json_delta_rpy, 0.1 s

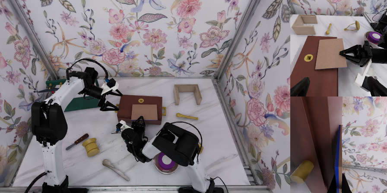R 354 -36 85, 97 -18 -13, 13 -1 99, 6. L 389 78 191, -12 -87 -48, -99 8 9, 94. Camera -144 -53 865, 64 0 -77, -1 -100 0

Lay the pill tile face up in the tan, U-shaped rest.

{"right": {"position": {"x": 6.9, "y": -12.4, "z": 4.6}, "rotation": {"roll": 1.3, "pitch": 0.1, "yaw": 0.8}, "grip": 0.00}}
